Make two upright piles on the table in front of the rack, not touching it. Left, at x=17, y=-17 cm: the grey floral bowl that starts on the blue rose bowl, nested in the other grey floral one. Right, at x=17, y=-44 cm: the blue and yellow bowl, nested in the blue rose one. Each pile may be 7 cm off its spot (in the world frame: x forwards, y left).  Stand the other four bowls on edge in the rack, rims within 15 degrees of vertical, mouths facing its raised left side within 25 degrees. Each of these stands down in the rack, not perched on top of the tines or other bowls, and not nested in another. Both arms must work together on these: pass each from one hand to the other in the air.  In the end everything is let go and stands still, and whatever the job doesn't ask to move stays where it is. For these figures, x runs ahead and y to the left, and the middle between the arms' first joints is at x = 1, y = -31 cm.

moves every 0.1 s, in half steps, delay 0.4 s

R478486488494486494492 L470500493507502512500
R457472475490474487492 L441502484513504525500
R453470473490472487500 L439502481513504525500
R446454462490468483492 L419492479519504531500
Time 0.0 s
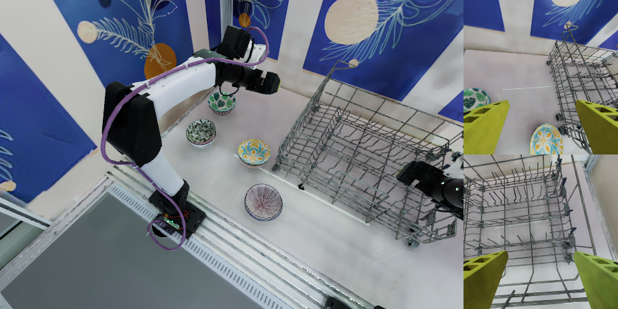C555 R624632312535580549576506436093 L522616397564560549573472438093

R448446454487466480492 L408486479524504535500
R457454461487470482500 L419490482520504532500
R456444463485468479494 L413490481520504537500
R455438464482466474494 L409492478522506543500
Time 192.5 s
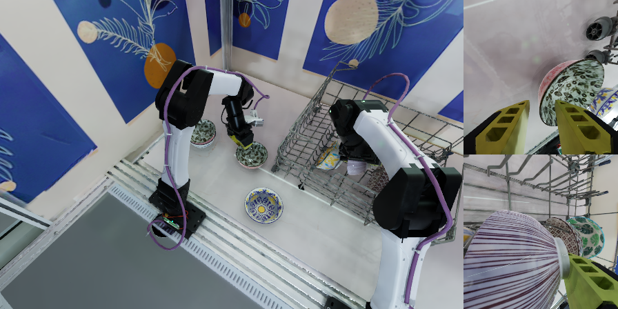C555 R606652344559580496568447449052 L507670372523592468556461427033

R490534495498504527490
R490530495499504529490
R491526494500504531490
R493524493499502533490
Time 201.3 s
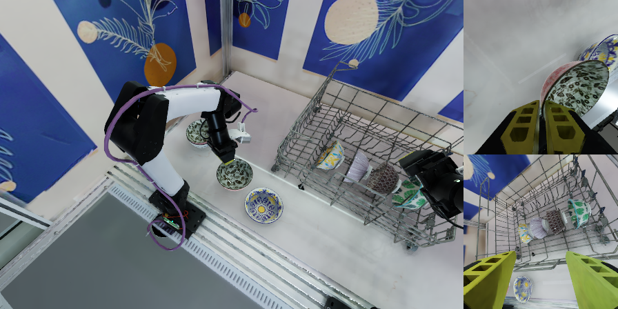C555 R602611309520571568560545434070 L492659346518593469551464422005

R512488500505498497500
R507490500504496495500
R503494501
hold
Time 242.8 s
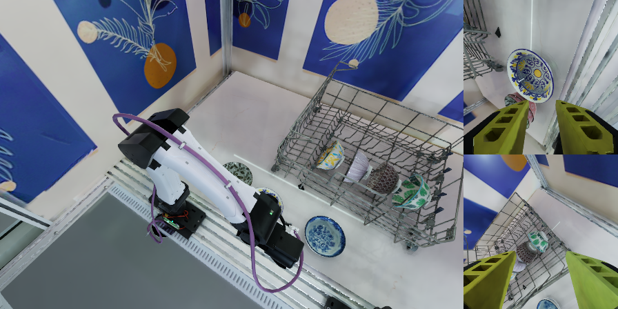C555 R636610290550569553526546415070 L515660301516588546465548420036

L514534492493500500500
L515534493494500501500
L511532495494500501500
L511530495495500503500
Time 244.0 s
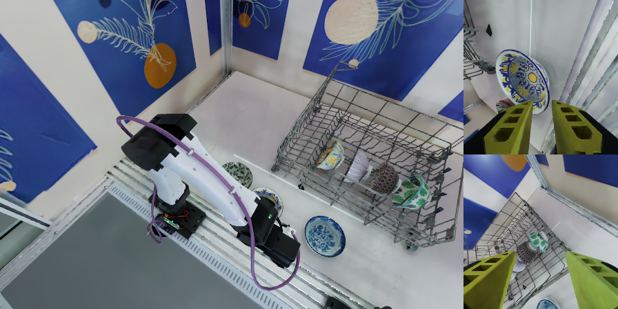C555 R636610290550569553526546415070 L516666302516588545466548419011

L502506492497500502489
L500504496497500502489
hold
hold
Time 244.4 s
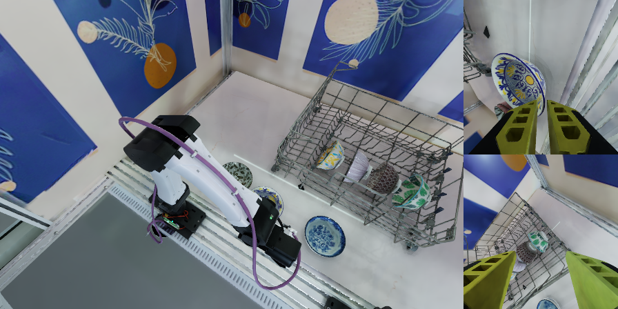C555 R636610290550569553526546415070 L517668301516588544465547419011

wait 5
L497486507501498502497
L496474512502498503497
L491452505504498507497
L483432496505500509497
L501412483509506504497
L519402474511512498497
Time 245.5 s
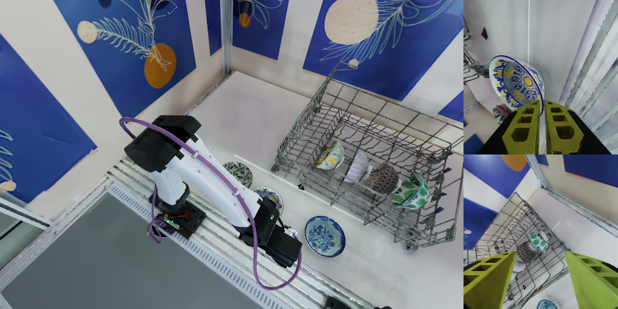C555 R636610290550569553526546415070 L517668301515589543465545418003

L550400467511518491497
L571404466509522488497
L583406470511524487497
L587406473509524485497
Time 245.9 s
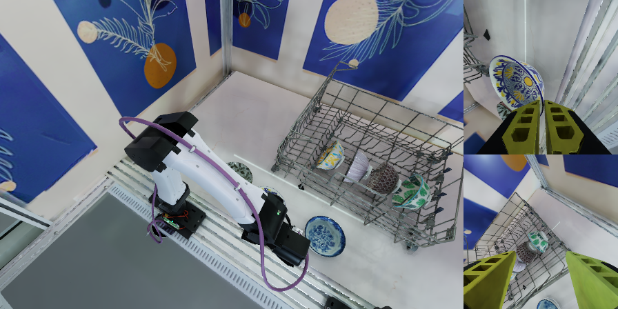C555 R636610290550569553526546415070 L519659297514591540463542417003

L589404473510524482497
L593404471512524481497
L589434476514520484497
L581466483515516491497
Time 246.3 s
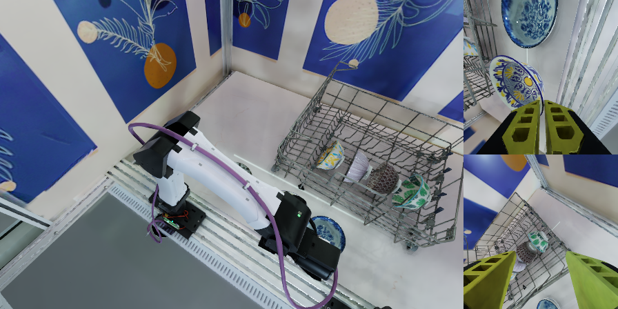C555 R636610290550569553526546415070 L533648288523591534459541419003

L567488491517512494497
L544488503517508494497
L533490508516506495497
L525488510515504493497
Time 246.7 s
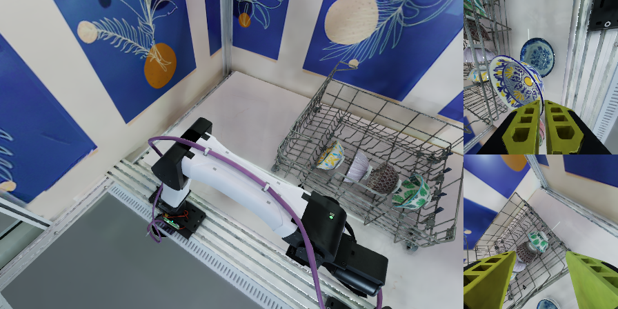C555 R636610290550569553526546415070 L548640280532590529453542423003

L529492508515502493497
L526496508515500493497
L524490509514500492497
L522484510513500490497
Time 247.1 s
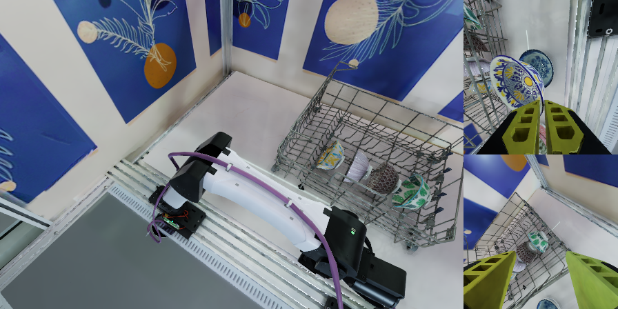C555 R636610290550569553526546415070 L553645278530590531448542426003

L522478510512500488497
L526478508512500488497
L526480508512498488497
L524482509512498488497
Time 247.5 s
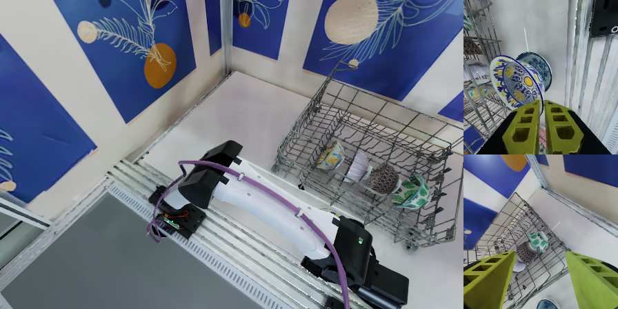C555 R636610290550569553526546415070 L554650278527591532445542428003

L519476512512498488497
L517470513512498488497
L517466513511498487497
L517466513511498487497
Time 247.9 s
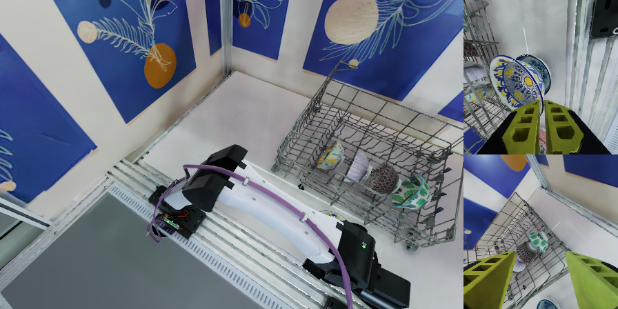C555 R636610290550569553526546415070 L556652277526591533445542428003

L514468515512498488497
L514468515512498488497
L512470516512498488497
L508478516511498491497
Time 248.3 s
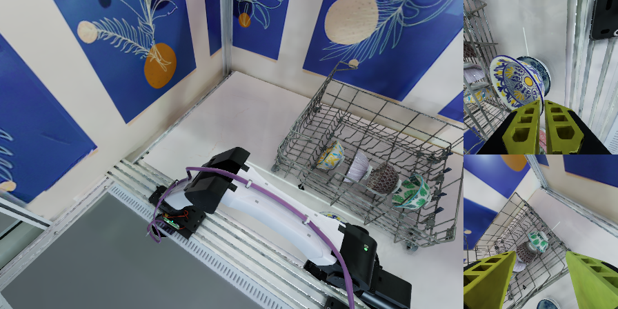C555 R636610290550569553526546415070 L556652277526591533445542428003

L501486513510500494497
L501488509507500496497
L500490504
L498492501
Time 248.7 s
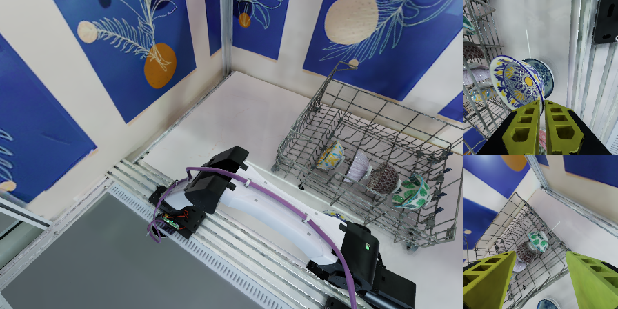C555 R636610290550569553526546415070 L558650277529589535447545429003

L498494497
L498494497
L498496497
L499496498
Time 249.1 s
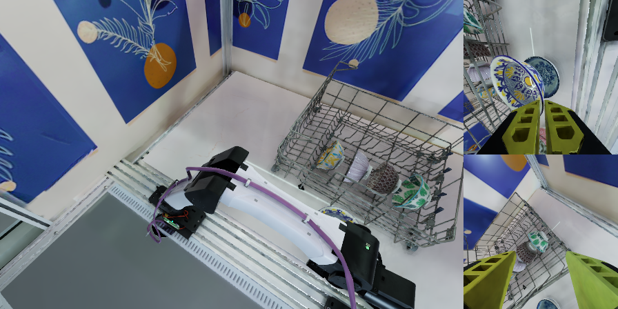C555 R636610290550569553526546415070 L558649279530587538447549430003

L499496498
L499496498
L499496498
L499496498
L499496498
L499496498
L499496498
L500496500
L500496500
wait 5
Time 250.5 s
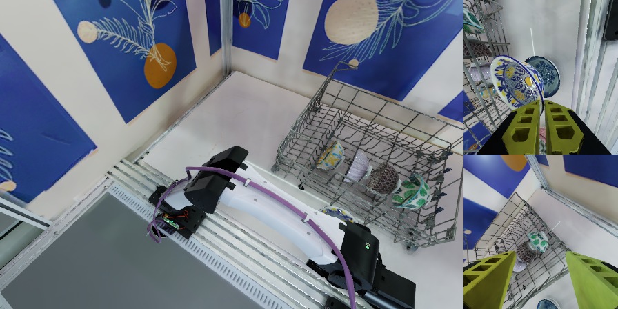C555 R636610290550569553526546415070 L558648279531587538448549430003

L496522498
L495542496
L497556495499500498497
L510558489496500493497
L515552486495500491497
